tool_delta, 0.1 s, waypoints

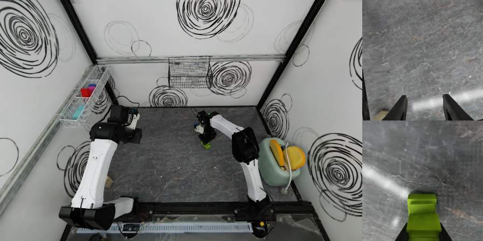R 160 853 521, 2 100 -2, 79 0 61, 31. L -223 599 403, 8 87 49, 99 0 -16, 44. Camera 885, -1 77 64, 100 1 0

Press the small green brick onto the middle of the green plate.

R499500495501498501469 L499500501500499500501
